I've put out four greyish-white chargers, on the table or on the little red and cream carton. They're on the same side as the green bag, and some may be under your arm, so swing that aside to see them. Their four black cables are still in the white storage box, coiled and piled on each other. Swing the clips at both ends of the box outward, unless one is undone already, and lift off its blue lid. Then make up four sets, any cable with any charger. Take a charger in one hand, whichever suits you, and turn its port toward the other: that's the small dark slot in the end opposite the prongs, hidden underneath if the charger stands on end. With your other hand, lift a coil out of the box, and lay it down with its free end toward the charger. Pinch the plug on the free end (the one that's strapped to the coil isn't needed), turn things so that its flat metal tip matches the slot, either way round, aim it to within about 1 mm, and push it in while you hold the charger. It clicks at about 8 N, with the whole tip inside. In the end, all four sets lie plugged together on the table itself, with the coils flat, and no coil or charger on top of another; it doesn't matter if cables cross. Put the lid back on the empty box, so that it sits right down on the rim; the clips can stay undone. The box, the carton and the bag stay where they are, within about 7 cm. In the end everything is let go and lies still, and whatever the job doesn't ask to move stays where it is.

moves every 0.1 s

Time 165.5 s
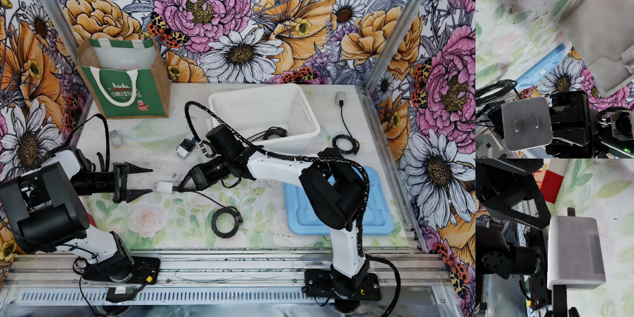C557 R461683337414542472520579557008 L440679341588539527504437578055

L483489494506508514500
L490491499510512516500
L492492503512513517500
R494505499507500499492 L494493505513513518500
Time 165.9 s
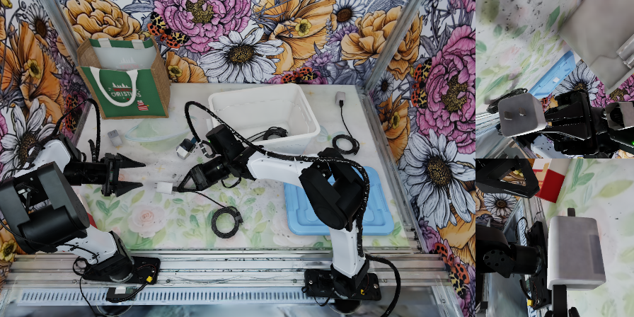C557 R461683337414542471519579558008 L436675343584548524520430568055

R488512500515501499492 L494492507514513519500
R482518501523502498493 L493492509514512520500
R479522504527504498493 L491492510516512520500
R480526509529506497492 L490492512517511520500
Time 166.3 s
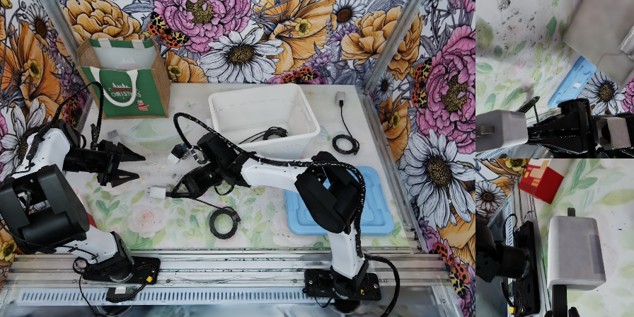C557 R455686333415547477518568571008 L435671347578558522540426554055

R481527513530507497493 L489493513517511521500
R481524515531508498493 L489492514518512521500
R481519516532508499493 L488491515519512522500
R481517516533508499492 L487491516520511522500
